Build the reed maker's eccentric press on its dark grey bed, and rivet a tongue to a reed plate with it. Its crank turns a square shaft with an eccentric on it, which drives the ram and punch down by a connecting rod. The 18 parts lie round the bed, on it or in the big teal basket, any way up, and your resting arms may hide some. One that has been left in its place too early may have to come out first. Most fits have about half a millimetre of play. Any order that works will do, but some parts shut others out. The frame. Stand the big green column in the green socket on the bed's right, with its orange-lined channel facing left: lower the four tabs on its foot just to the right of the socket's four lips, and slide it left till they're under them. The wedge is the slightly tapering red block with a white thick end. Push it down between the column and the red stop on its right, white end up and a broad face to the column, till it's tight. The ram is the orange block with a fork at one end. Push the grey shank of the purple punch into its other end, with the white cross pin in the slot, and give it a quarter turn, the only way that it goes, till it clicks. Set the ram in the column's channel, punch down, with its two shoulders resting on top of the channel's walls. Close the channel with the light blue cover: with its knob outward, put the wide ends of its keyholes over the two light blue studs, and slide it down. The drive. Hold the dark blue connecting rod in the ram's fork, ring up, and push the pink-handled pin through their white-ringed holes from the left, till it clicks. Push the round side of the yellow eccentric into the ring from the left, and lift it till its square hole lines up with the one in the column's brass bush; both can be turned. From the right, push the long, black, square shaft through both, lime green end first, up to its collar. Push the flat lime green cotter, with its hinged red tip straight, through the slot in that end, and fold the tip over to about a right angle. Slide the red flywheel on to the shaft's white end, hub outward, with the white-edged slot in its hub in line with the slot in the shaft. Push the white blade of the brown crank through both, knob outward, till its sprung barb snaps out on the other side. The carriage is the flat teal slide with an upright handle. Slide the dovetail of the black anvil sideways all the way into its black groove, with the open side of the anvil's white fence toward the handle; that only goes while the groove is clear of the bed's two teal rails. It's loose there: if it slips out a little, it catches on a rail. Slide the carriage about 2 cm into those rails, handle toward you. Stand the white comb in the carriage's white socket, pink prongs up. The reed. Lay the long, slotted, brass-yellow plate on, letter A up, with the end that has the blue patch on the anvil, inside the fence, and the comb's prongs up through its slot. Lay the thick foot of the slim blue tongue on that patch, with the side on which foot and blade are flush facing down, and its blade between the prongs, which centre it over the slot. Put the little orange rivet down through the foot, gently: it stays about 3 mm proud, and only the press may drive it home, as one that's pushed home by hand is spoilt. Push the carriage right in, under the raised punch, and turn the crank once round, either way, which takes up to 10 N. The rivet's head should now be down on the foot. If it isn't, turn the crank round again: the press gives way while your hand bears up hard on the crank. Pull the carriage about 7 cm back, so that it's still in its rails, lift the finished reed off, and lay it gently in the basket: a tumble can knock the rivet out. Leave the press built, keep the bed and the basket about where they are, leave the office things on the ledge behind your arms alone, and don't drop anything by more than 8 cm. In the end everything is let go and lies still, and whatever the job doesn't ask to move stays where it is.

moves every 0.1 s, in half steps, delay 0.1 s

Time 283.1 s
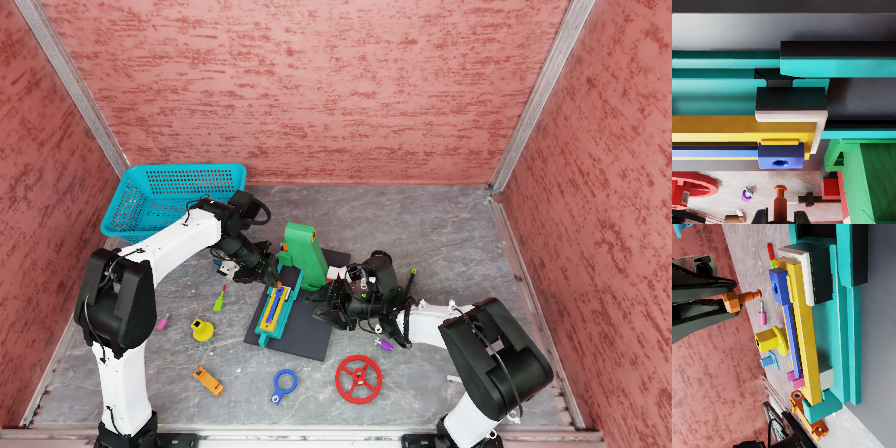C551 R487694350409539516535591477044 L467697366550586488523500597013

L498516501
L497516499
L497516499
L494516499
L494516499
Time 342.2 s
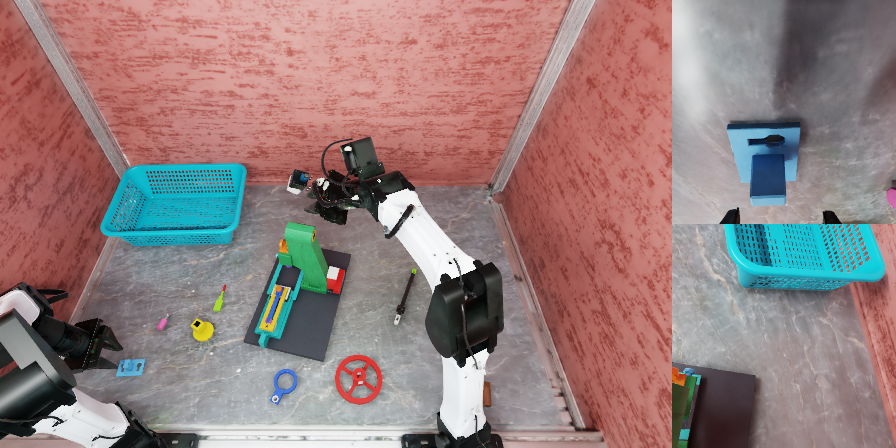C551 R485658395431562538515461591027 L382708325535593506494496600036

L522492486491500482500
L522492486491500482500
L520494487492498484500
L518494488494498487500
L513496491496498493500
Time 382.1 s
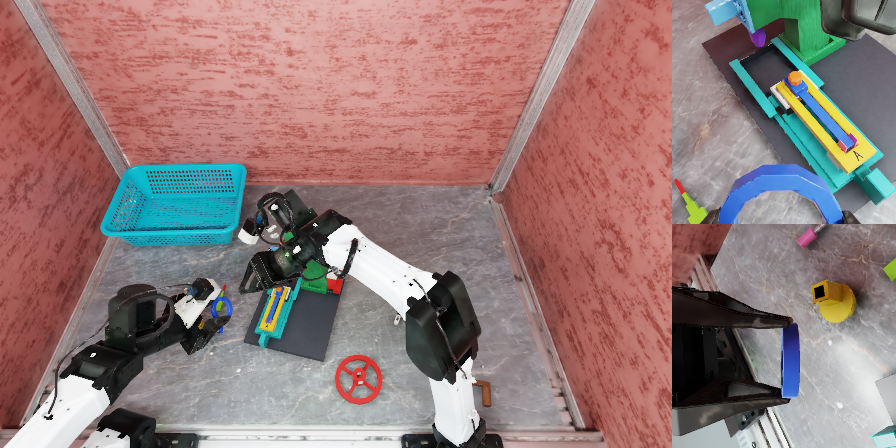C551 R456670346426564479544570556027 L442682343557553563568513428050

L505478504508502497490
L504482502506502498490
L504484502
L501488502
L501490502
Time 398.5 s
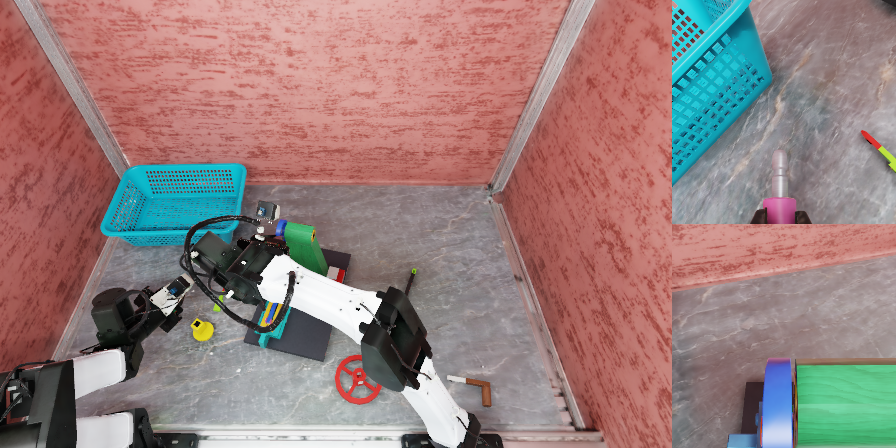C551 R470664375521546586597500477010 L415697366535536587567555450013

L559432538559540528490
L560430540559540528490
L560426544561540527490
L560420544561540527490
L563424540561540527490
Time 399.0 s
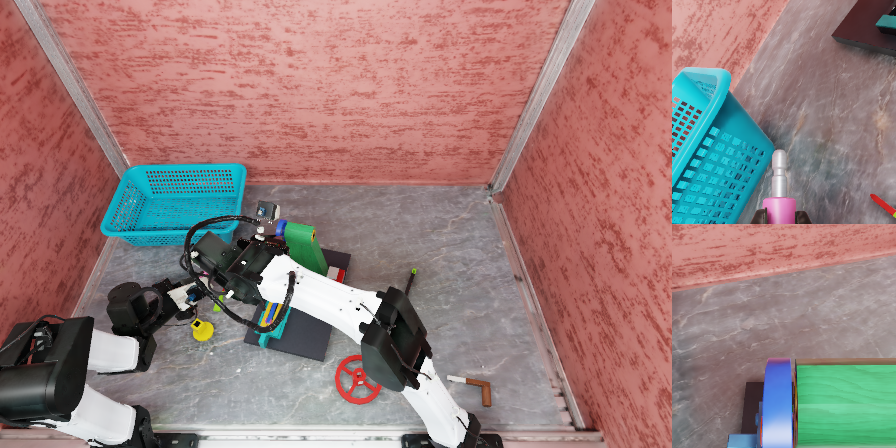C551 R470664375521546586597500477010 L425694372549522584546575453013

L564432535558540526490
L567440532556540527490
L568444530555540526490
L566446528554540527490
L568450527553540525490
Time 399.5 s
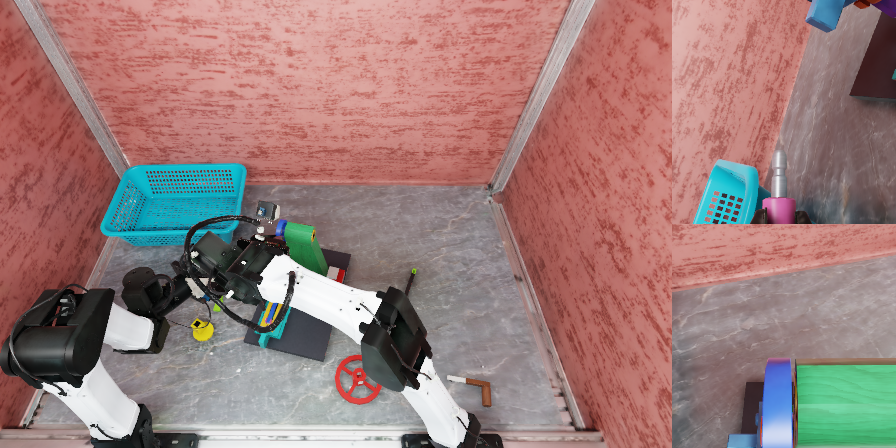C551 R470664375521546586597500477010 L436688380564510576525591467013

L569454524551540526490
L570460523548538526490
L568466520545536525490
L551474512535528517490
L545484506526522514490
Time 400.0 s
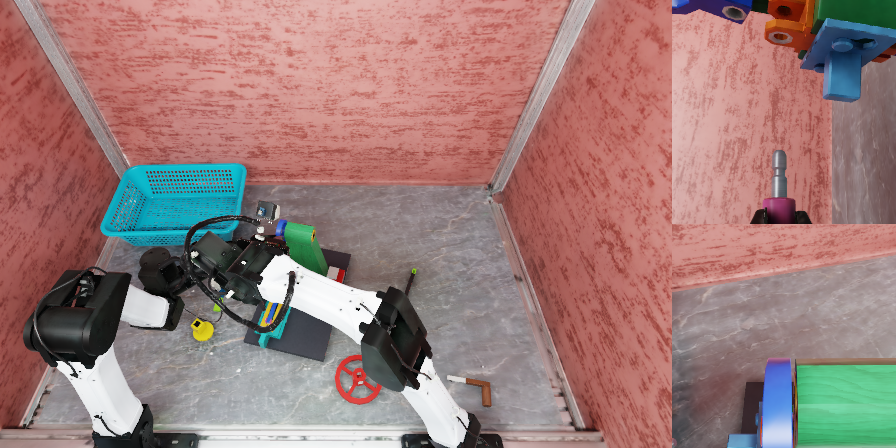C551 R470664375521546586597500477010 L448682386578502563506599490013

L540490502519518511490
L541488504517516508490
L537488505514514507490
L527492504511512505490
L523494502507508503490
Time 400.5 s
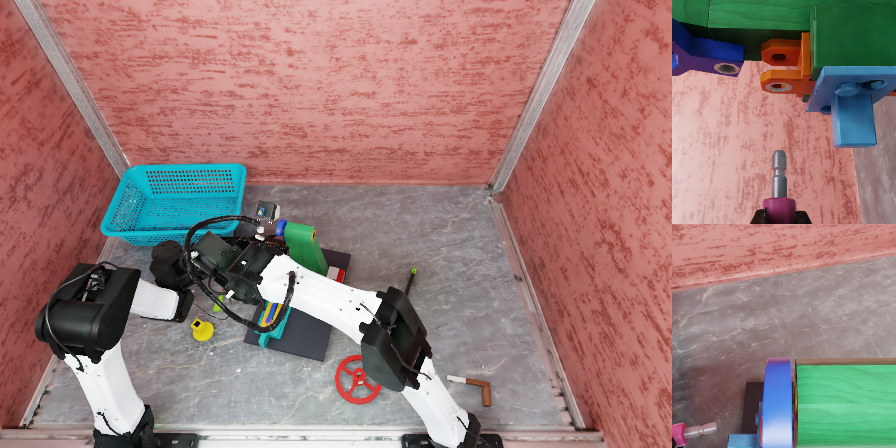C551 R470664375521546586597500477010 L454681386582501557500600498013

L522494500504508502490
L522496497503506501490
L522494497
L517492501
L511492502
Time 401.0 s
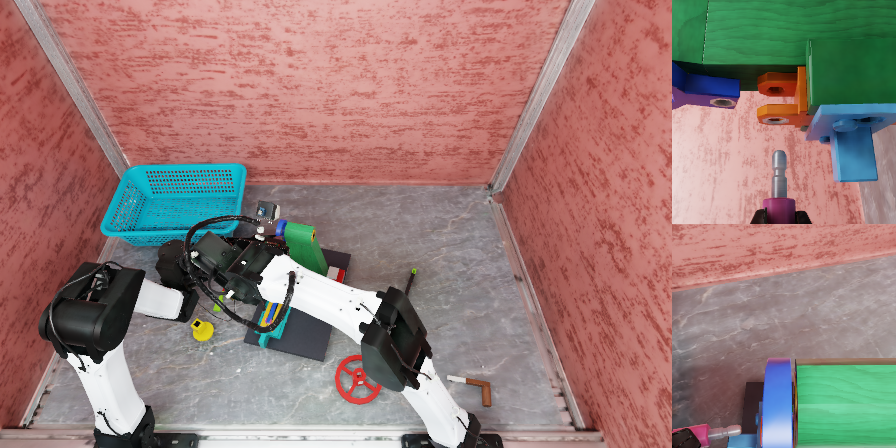C551 R470664375521546586597500477010 L458681385584501555499600499013

L503492505
L502494506
L503494505
L502494503
L502494503
hold
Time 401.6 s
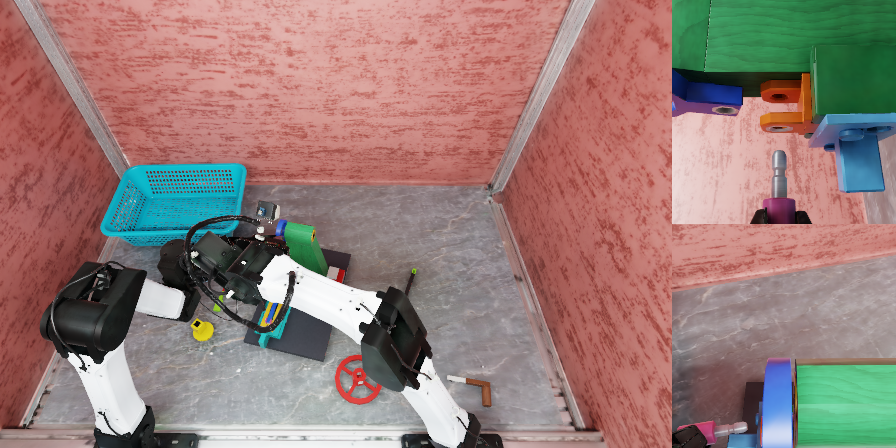C551 R470664375521546586597500477010 L458681385584501555499600500013

hold
hold
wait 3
R496504501497500502492 L499500498500510500490
R494508502493498504492 L499502498500520500490
R494508502493498504492 L499504498500528500490
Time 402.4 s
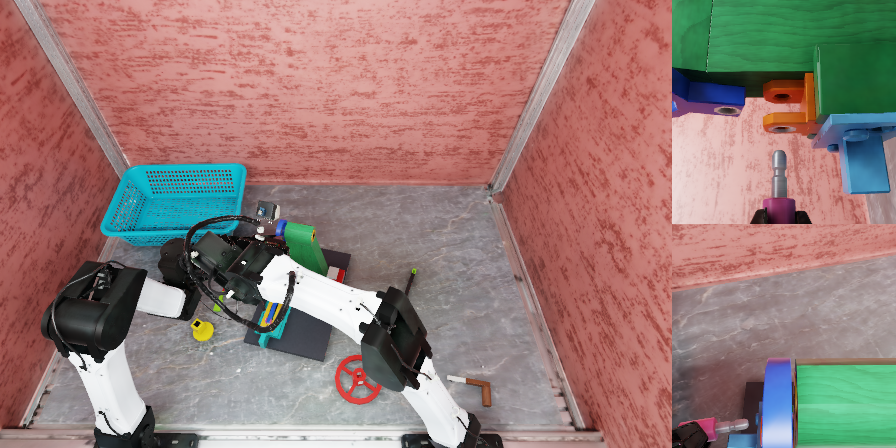C551 R470664375520547586597500477010 L459680386586500552499600501013

R493508500493498504492 L496506498498530501490
R494506502 L500506493497522499490
R497506502 L508506487496516501490
R497504502 L509508485493510500490
R497504502 L503506491494506499490
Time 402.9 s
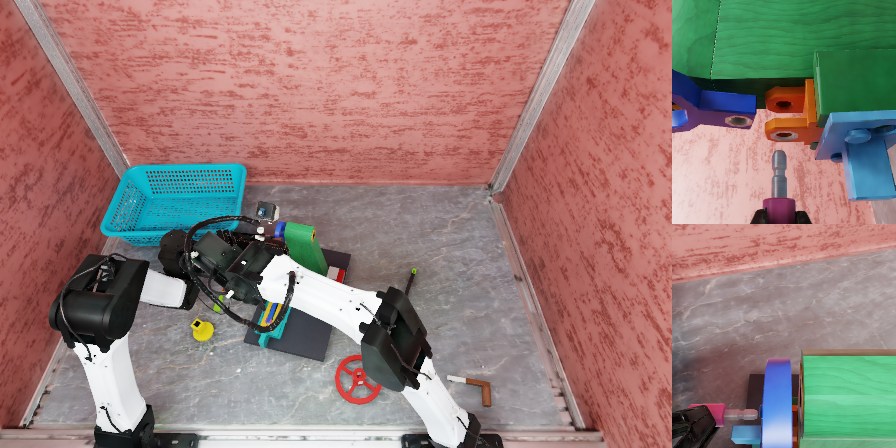C551 R469665375519549585598500478010 L460680386591499542500600503013

R497504502 L498506494494504499490
R498504504 L499506496494502499490
R498502504 L499504496
R498504504 L498504497
R499508503 L498504497
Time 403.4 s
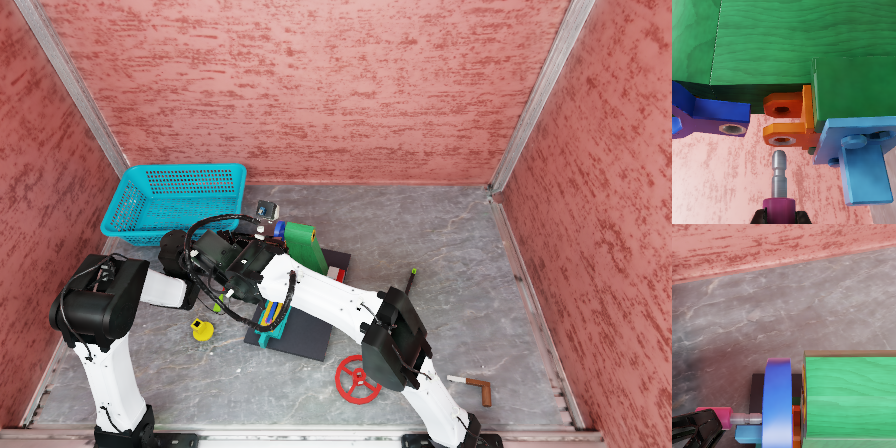C551 R469664375518549585598502478010 L460680386591499541500600502013

R499512503 L498504497
R498512501 L501504497
R498512501 L501504497
R498512501
R498510501
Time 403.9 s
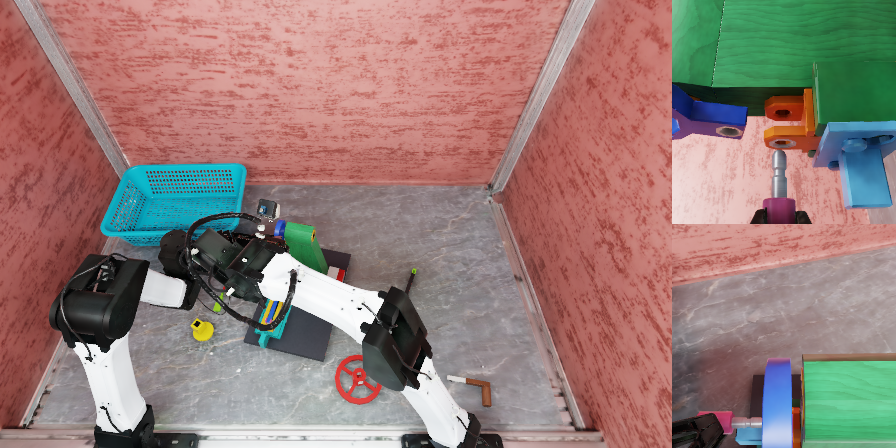C551 R469664375518550585598502478010 L460680386592499540500600501013

R498510501
R498508501
hold
hold
hold
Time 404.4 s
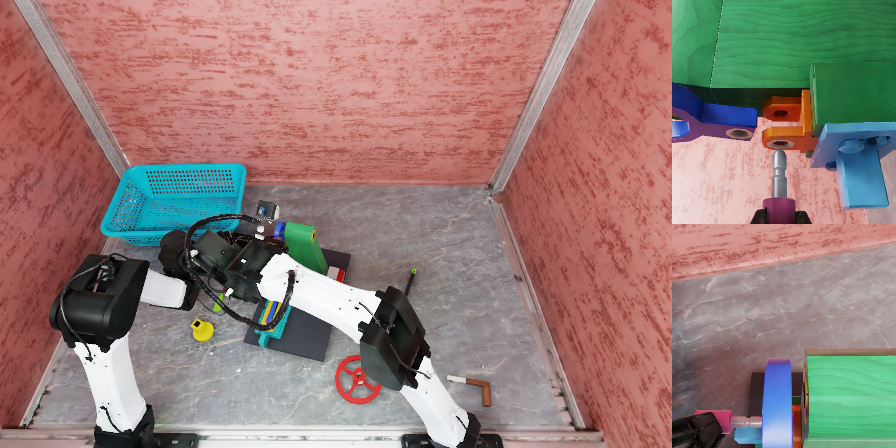C551 R469665375519550585598501478010 L460681385592500540500600500013

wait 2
R500502500
R500504500 L502500499
R500508500
R500510500 L503500501
R500514500 L503498501
R502516499 L506498501
R502518499 L507498500
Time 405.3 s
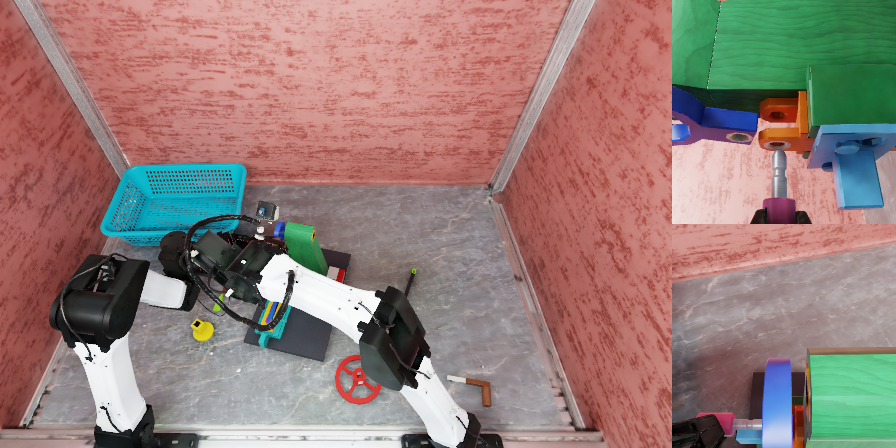C551 R468666375518550585598502478010 L460681385592500540500600500013

R502520499 L507498500
R503524498 L509498499
R502530496 L507498500
R504532495495498496491 L507498500
R505534497493498497492 L507498500
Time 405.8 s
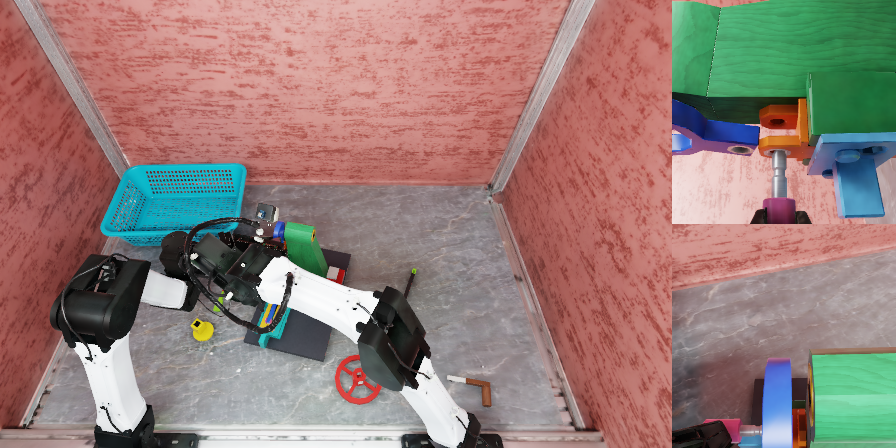C551 R468666375519546587597503477010 L461681385592500540500600500013

R505532497491498497492 L504498499
R505532497491498497492 L504498499
R505532497489498498492 L504498499
R505532497489498498492 L504498499
R505532497489498498492 L504498499
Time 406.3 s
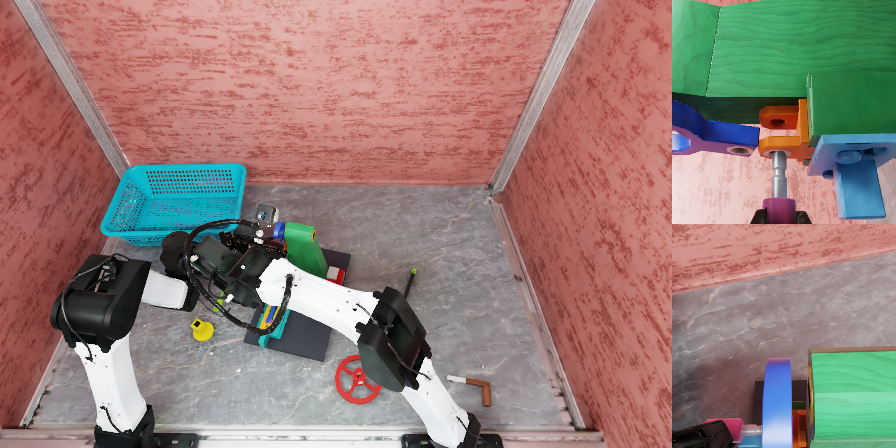C551 R468666375519546587597503477010 L461681385591500540500600500013

R505532497489498498492 L503498498
R505532497489498498492
R503532498489498498492
R503532498488498496492
R505532497488498496492
R503532498488498496492
R503532498489498498492
R503532498488498496492
R505520497489498495492
R507508496489498495492
R507500496488498496492
R507494496491498497492
R504494495492498496492
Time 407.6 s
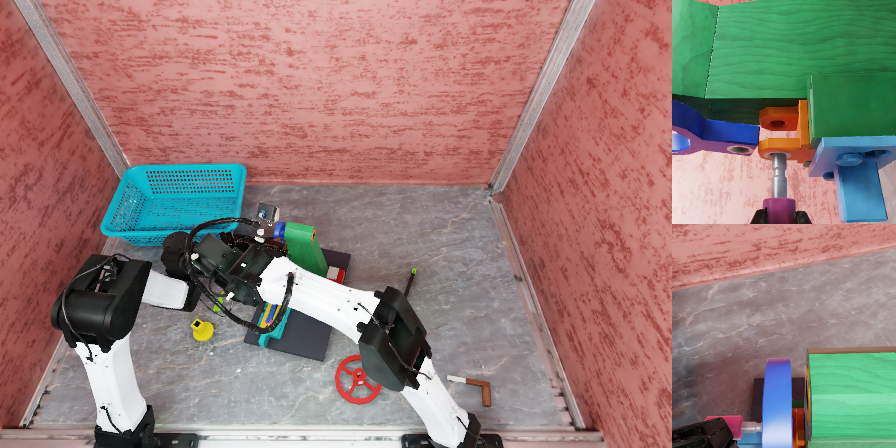C551 R469666375519549585597502477010 L461681385591500541500600500013

R502494496
R501492497
R499488498
R500484500
R500484500
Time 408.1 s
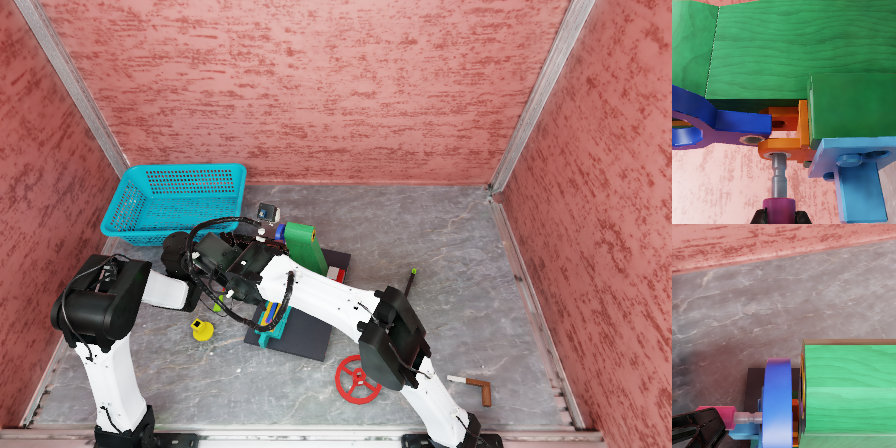C551 R469667375519551584598500478010 L461681385591500541500600500013

R500486500
R500490500
R500494500
hold
hold
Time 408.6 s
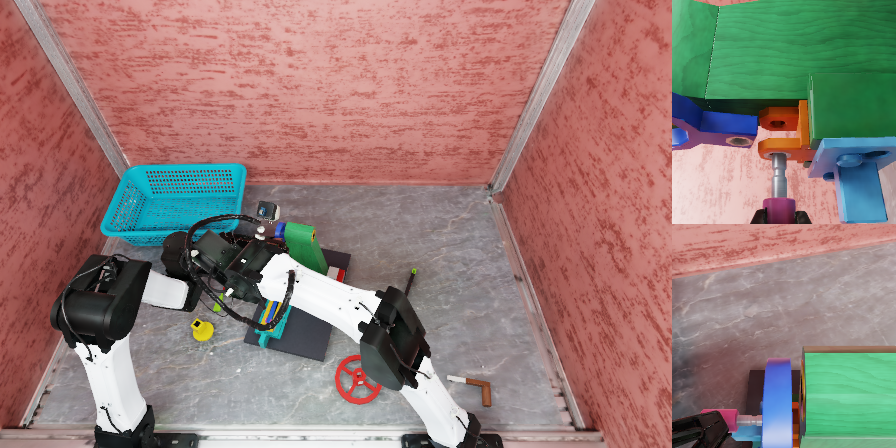C551 R469666375519551584598500478010 L461681385591500541500600500013

hold
R500500500
R500502500
R498504501
R498506501
R498508501
R498510501
R498512501
R500514500
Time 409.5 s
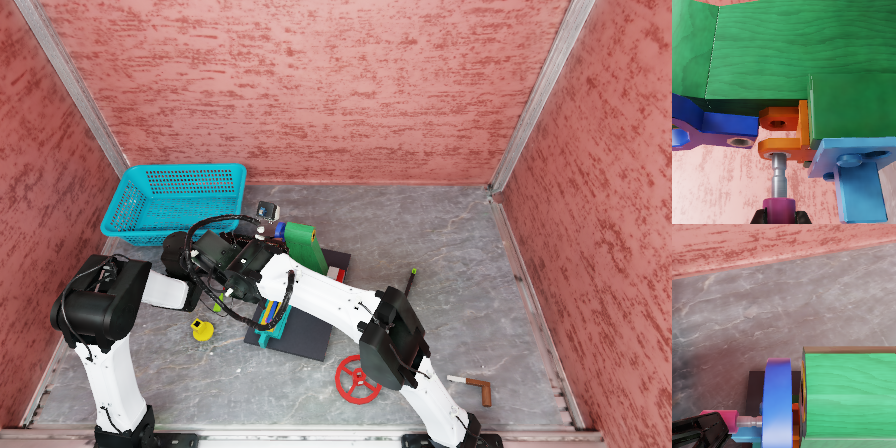C551 R469666375519550584598501478010 L461681385591500541500600500013

R500520500
R503524501
R503526501
R503530498
R502532496
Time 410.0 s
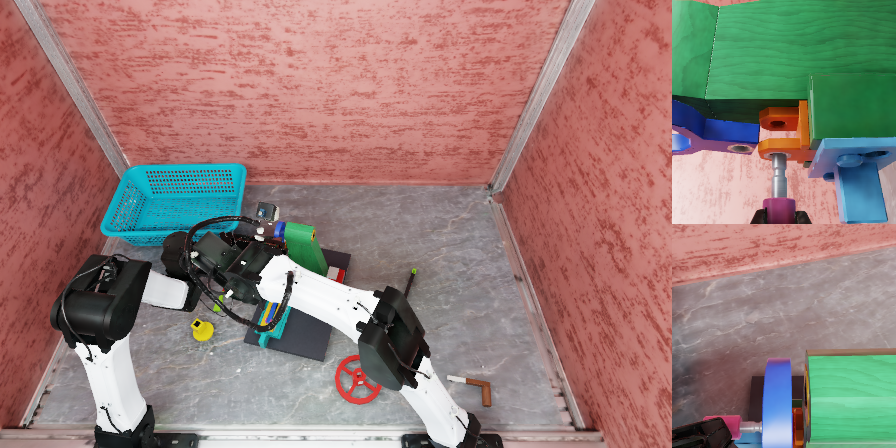C551 R469666375520547586597501477010 L461681385591500541500600500013

R502532496494498499491
R502532496491498501491
R502532496491496501491
R502532496488496501491
R502532496488496501491
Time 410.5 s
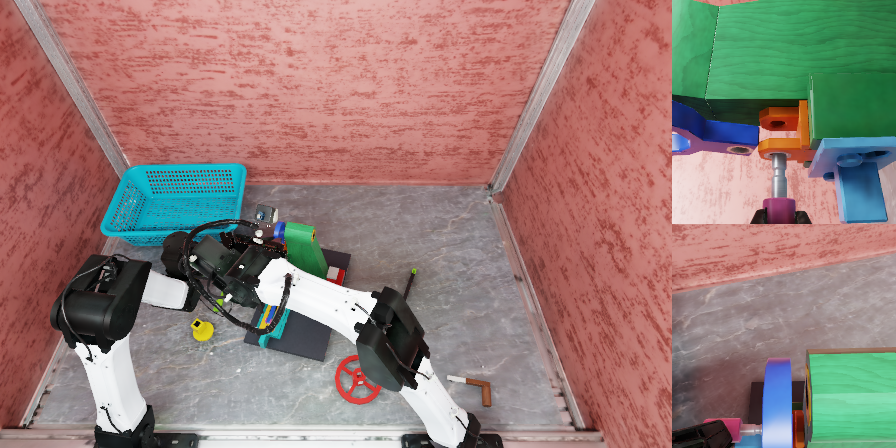C551 R468666375520545587597502476010 L461681385591500541500600500013

R502532496488496501491
R502532496488496501491
R502530496487496499491
R502530496487496499491
R502530496487496499491
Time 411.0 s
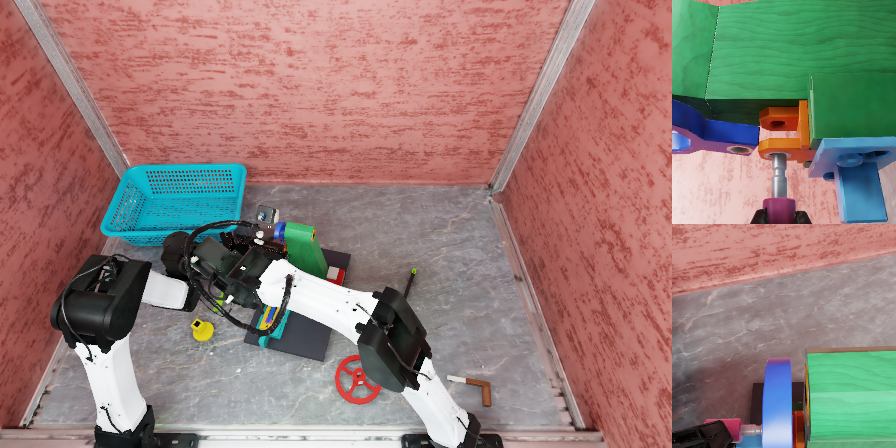C551 R469666375520545587597503476010 L461681385591500541500600500013

R502530496486496497492
R502528496488496496491
R502528496488496496491
R502528496488496496492
R502528496488496496491
R502528496488498496492
R502528496488498496491
R502528496488496496491
R501528497489496498492
R501528497489496498492
R501528497489496498492
R502524496488496496492
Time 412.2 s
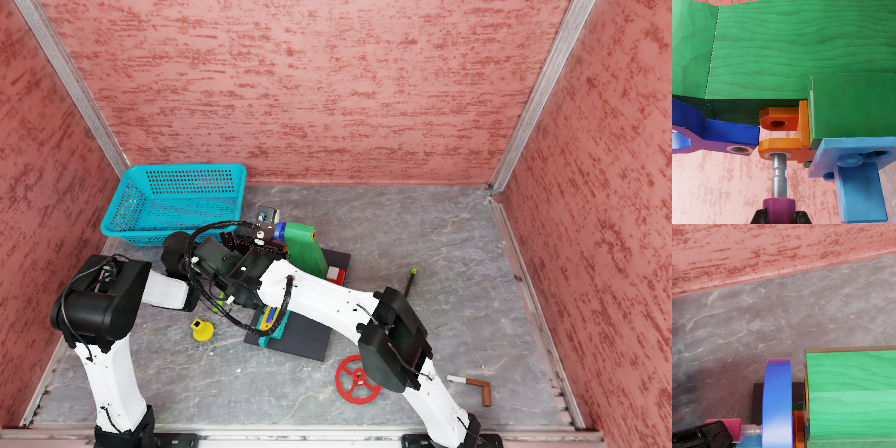C551 R469666375520545587597503476010 L461681385591500541500600500013

R502522496488498496492
R504520495488498496492
R502518496489496498492
R504516495489498498492
R504516495489498498492
R504516495489498498492
R504516492491496497492
R504516492491496497491
R506518494491496497492
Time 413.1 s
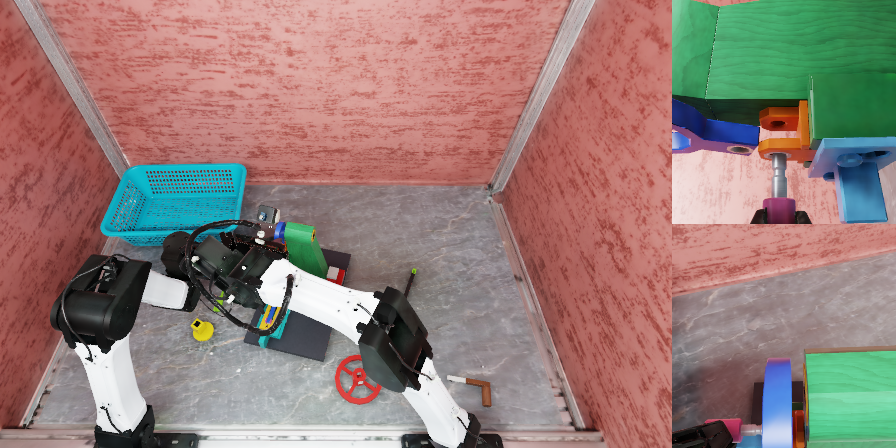C551 R469666375519545587597504476010 L461681385591500541500600500013

R504518492489498495492
R504520492491498494491
R503522493493498493491
R503524493493498493491
R501526494493498493492
R501528494493498493492
R501526494493498493491
R501526494493498493492
R501526494493498493491
R501526494493498493491
R501526494493498493492
R501526494493498493491
R501528494493498493491
R501526494493498493491
R501526494493498493491
R501526494493498493491
R501526494493498493491
R501526494493498493491
R501526494493498493492
R502516492493498493491
R503504491493498493492
R503496491493498493491
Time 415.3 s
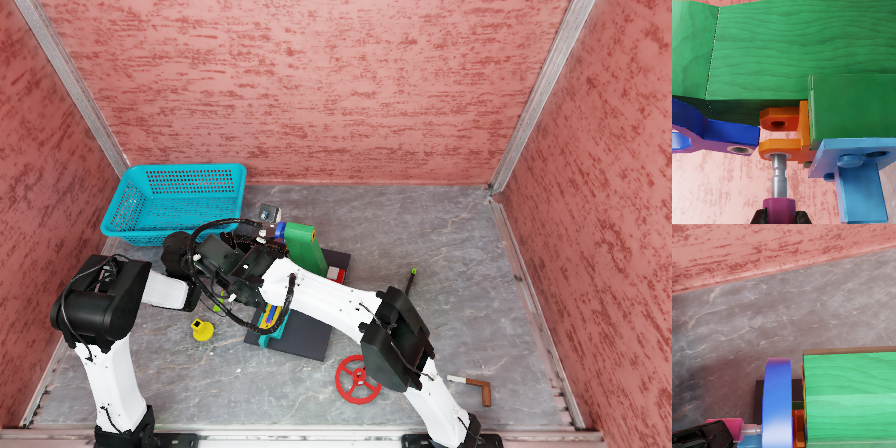C551 R469666375518547586597505477010 L461681385591500541500600500013

R502490492493498493492
R500488493497498495492
R498474501508502497492
R499458506514504500492
R500458507516504502492
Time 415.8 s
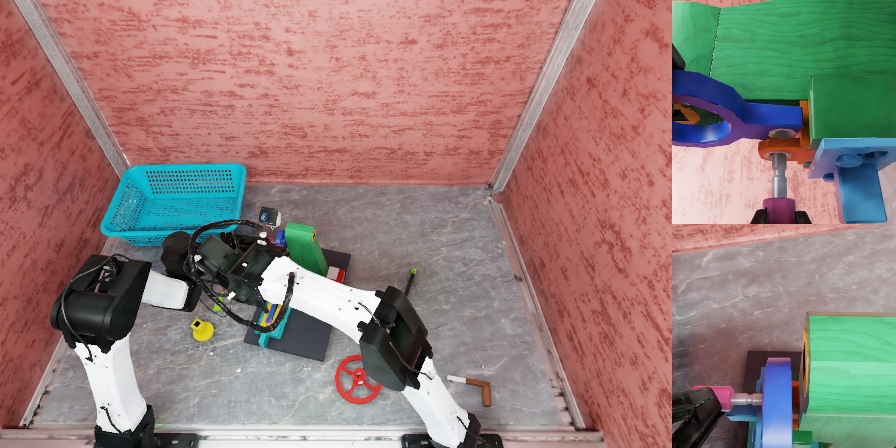C551 R469670373517555581598499480010 L461681385592500540500600500013

R500458507517506501492
R501458509517506501492
R501458509517506501492
R503462508517506501492
R503468508517506501492
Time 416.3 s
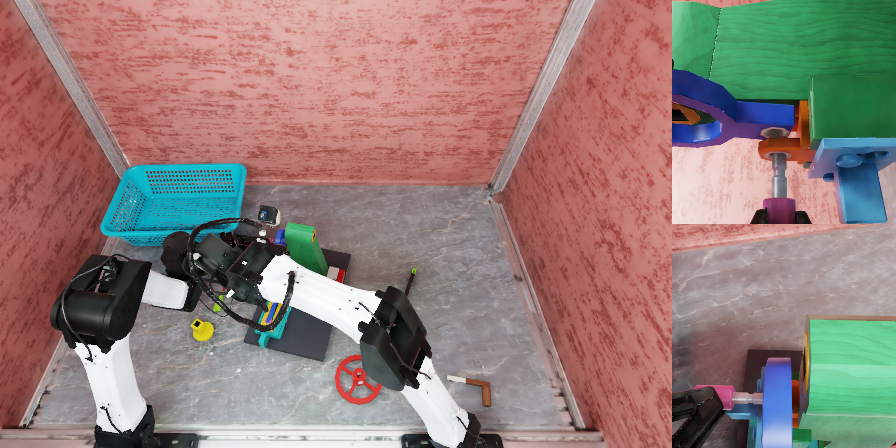C551 R469669373517555582598499480010 L461681385592500540500600500013

R504474507514506500492
R504476507512504499492
R506482506510504501492
R505488504506502498492
R503492501
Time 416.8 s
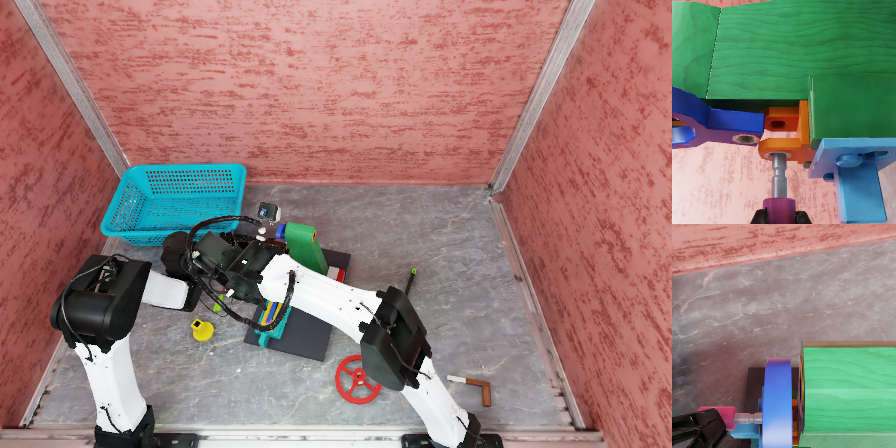C551 R470666375520549585597500477010 L461681385592500540500600500013

hold
R496502498
R496504498
R496504498
R496504498
R495502496
R496504498
R496502498
hold
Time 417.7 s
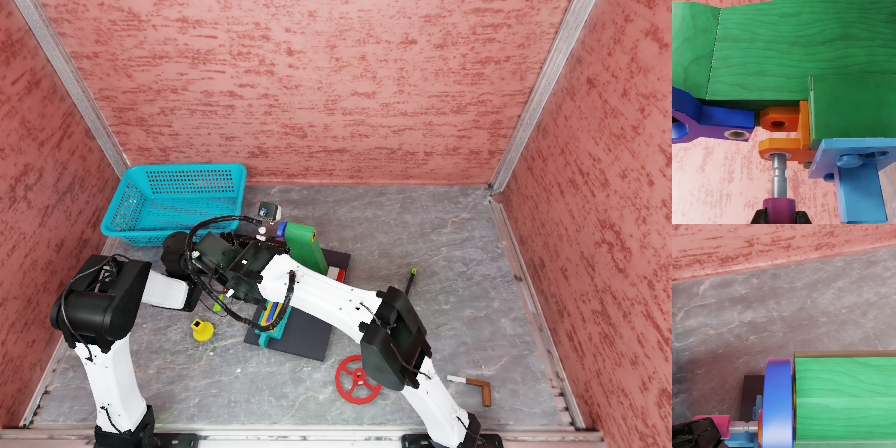C551 R470666375520549585597500477010 L461681385592500540500600500013

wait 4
R500498500
R499500498
R499502498
R499504498
R498508497
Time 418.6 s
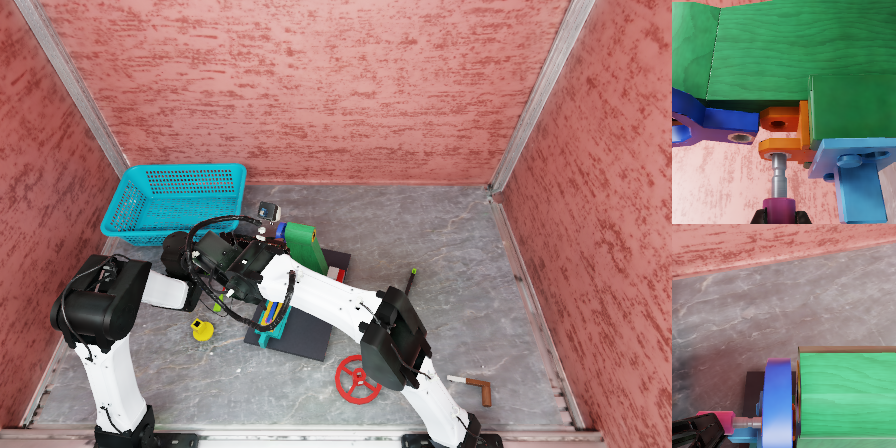C551 R470666375519550584597500477010 L461681385592500540500600500013

R498510497
R498510497
R498508497
R498508497
R498510497
R498510497
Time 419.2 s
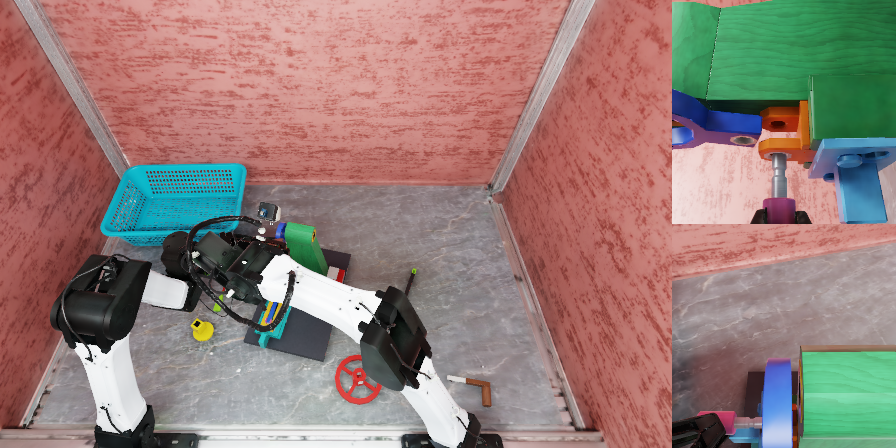C551 R469666375519550585597501477010 L461681385591500540500600500013

R498510497
R499506498
R499504498
R500504500
R500504500
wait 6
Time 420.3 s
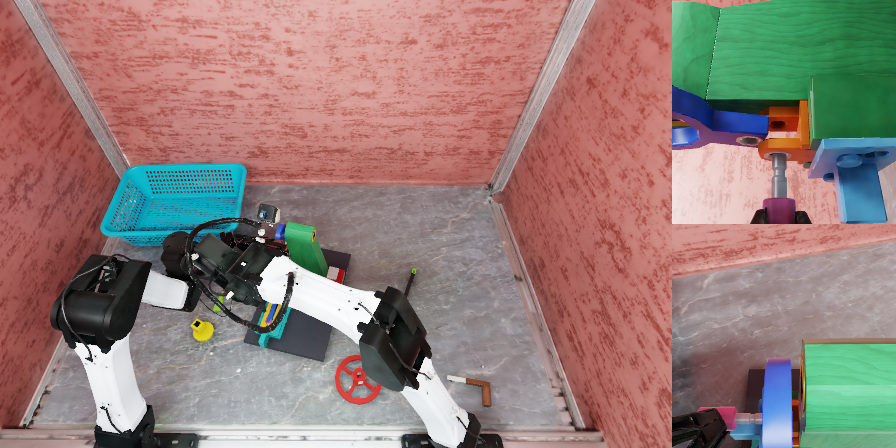C551 R469667374519550584597500478010 L461681385591500540500600500013

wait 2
R498506501
R499510503 L502500499
R499514503
R501516504 L503500501
R501514504 L504500499
R501512504 L504498499
R501510504 L504500499
R502508506 L503500498
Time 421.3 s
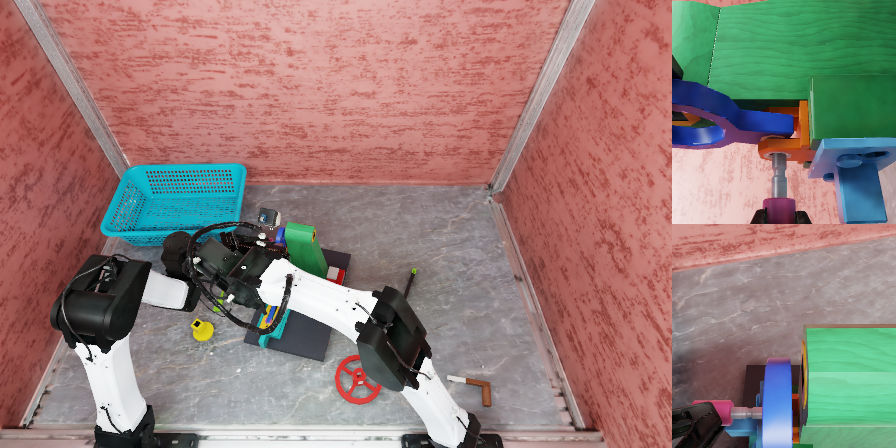C551 R469670374519550584597500478010 L461681385591500541500600500013

R502504506 L503500498
R501502504 L503500498
R501500504 L503500498
R502502503 L503500498
R502500503
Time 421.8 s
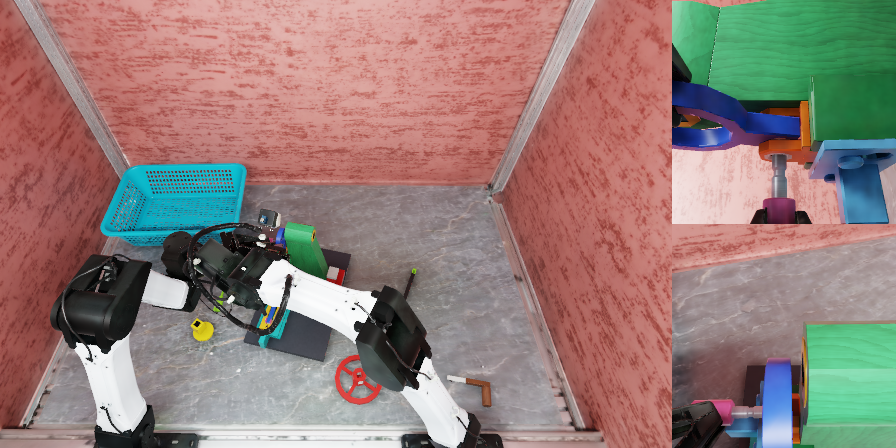C551 R469671375519550585597500477010 L462681385591500541500600500013

R502502503
R502502503
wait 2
R499500503
R499498503
R499496503
R498496504
R498496504
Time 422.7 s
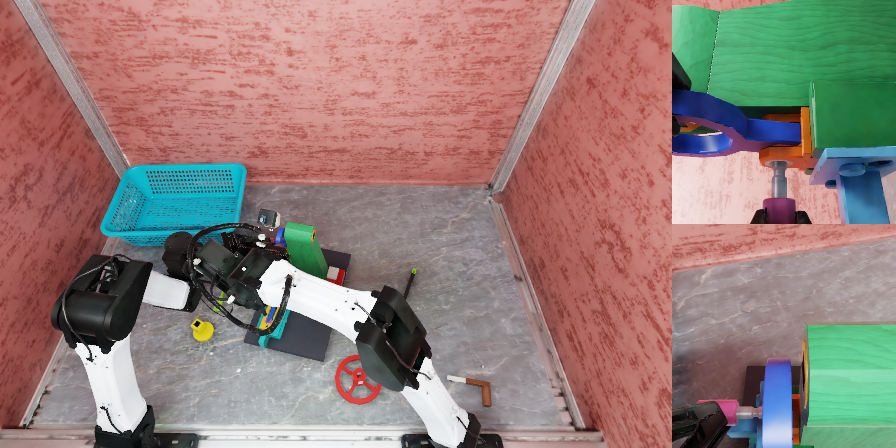C551 R469671375519549585598500478010 L462681385591500541500600500013

R498494504
R498494504
R498494504
R499494503
R498494504
R498496504
R498494504
R499494503
R498496501
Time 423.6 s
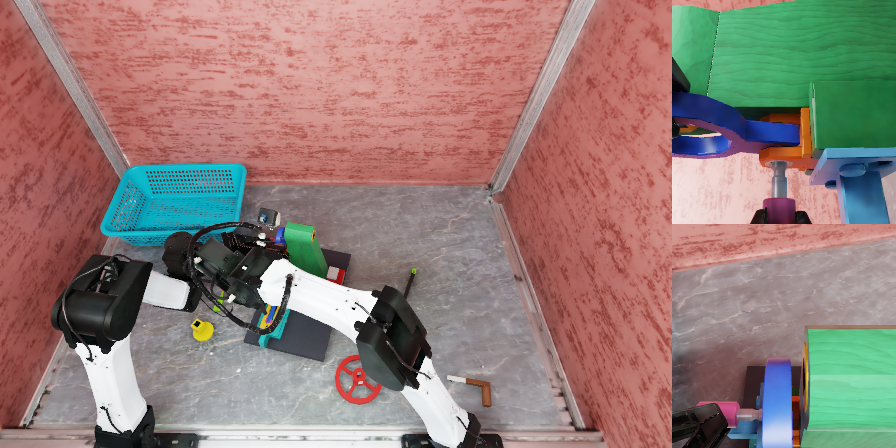C551 R469670375519550585598500478010 L462681385591500541500600500013

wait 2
L502500499
R499502498 L504500499
L506500498
R499504498 L506500498
L509500499
L511500498
L513500498
L517500496
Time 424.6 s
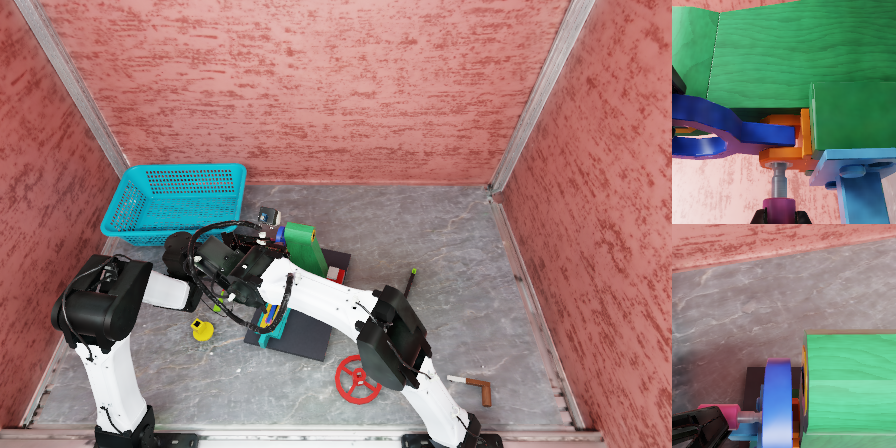C551 R469670375519550584598500478010 L462681385591500541500600500013

L518500495
L522500493
L523500492500502500490
L522502490
L518502491500504500490
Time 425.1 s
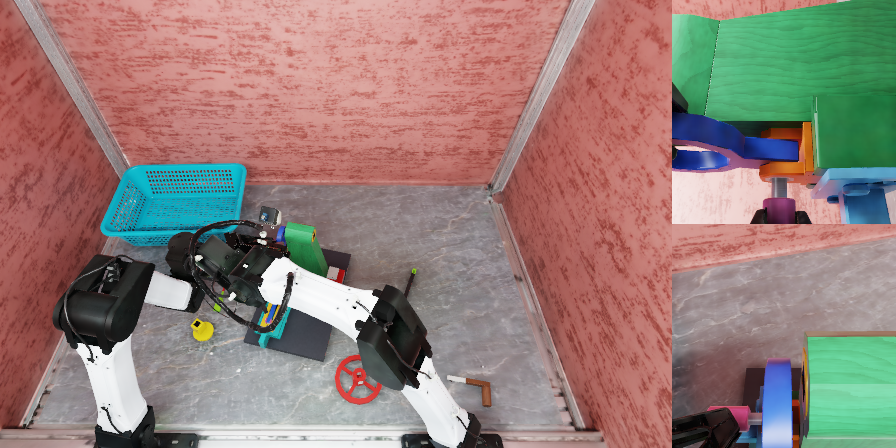C551 R469670376519550584597500478010 L465681384591500540500600500013

L515500490
L515500490
L513500491
L513500491
L512500490
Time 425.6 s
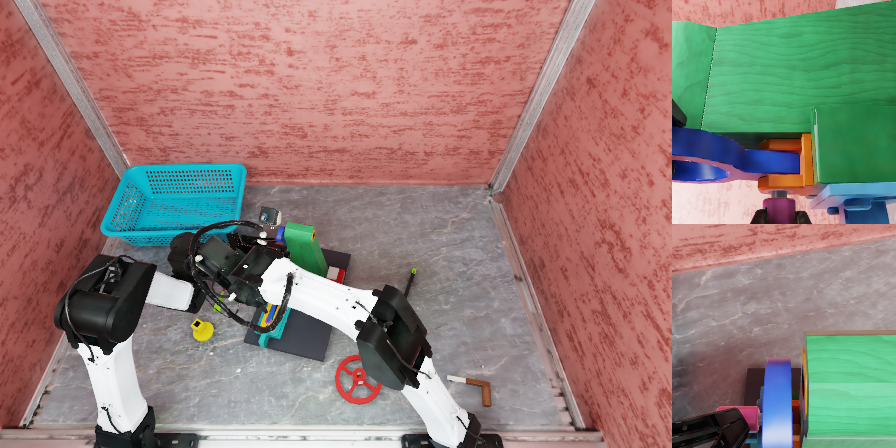C551 R469670376519550585597501478010 L465681384591500541500600500013

L512500490
L512500490
L511500491
L509500492
L509500492
L506500491
L506500491
L506502491
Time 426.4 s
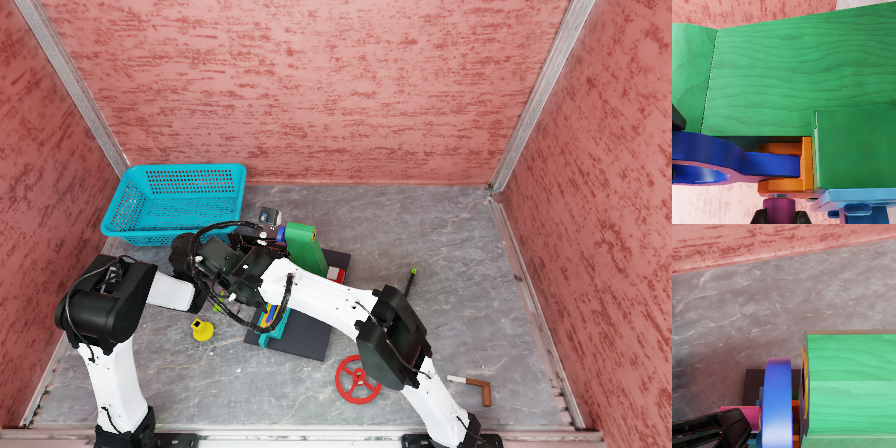C551 R469670375520549585597500478010 L466681384591500541500600500013

L504500495
L504500495
L504500495
L504500495
L504500495
L504500495
L502500496
L502500496
L502500496
L502500496
R497500495511500498492 L496502501500500500490
R493500493520500494492 L490502507502498499490
R495500496518502495514 L492502506502498499514
R496498498514502496510 L492502506500498500506
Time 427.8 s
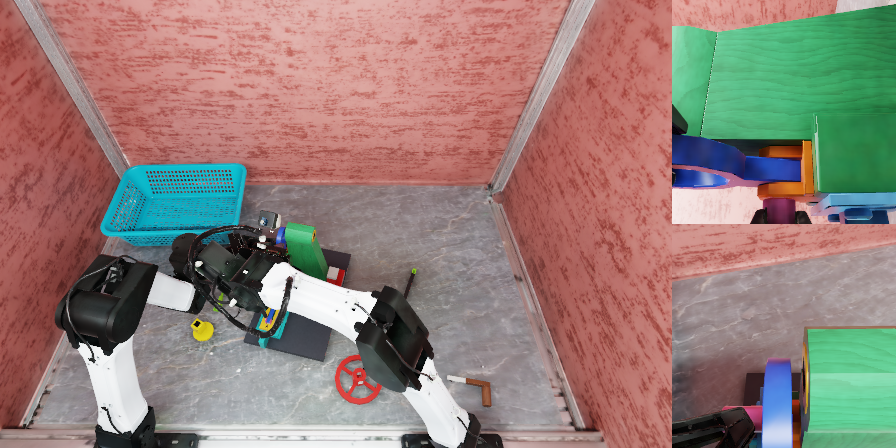C551 R469671375520544587597500477011 L466681384592500540500600500014

R498496501506500498508 L492502506
R498492501507502500500 L483504518500490500500
R497488502507502500500 L483502518500490500500
R497486502507502500500 L483502518500490500500
R498486501507502500500 L483502518500490500500
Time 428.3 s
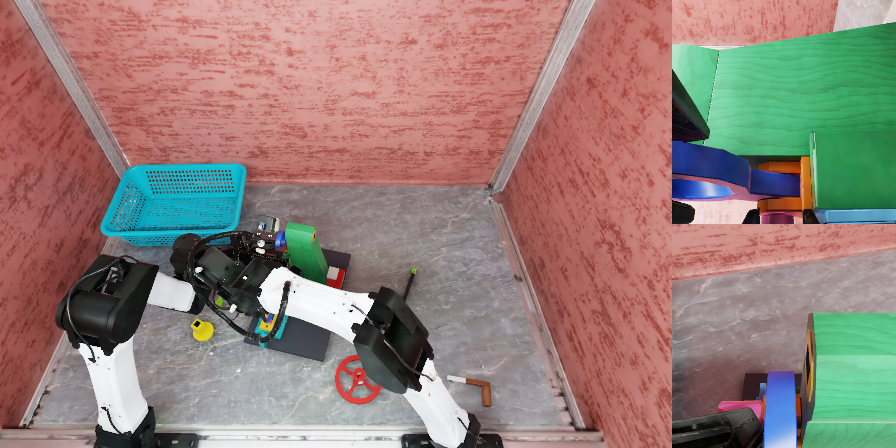C551 R469672375520544588597499478020 L467681382593500537500600501019

R497484492507502500500 L476502514500492500500
R498482482 L467502508500492500500
R496480472 L462502501500492500500
R497478471 L455500501502490499500
R501476473 L456496505502490499500
